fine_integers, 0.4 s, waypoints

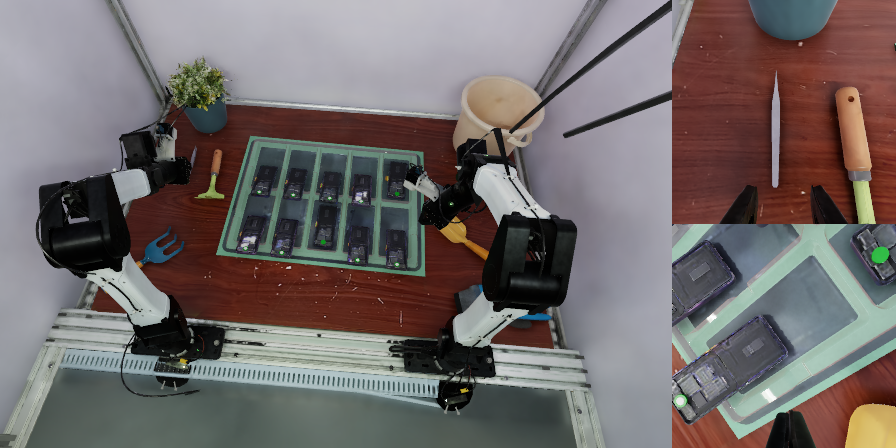R 311 -251 92, 7 37 -93, 76 -62 -19, 0. L 445 397 72, 72 0 -69, 1 -100 1, 33. Camera -147 -45 872, 48 1 -88, 6 -100 2
31079,-25074,9176,-25580,-11671,-3101,0,44493,39734,7169,28858,282,12258,3301

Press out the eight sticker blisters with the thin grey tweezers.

30982,-24664,9283,-25314,-11950,-3002,0,45233,40138,7727,28738,103,12683,3238
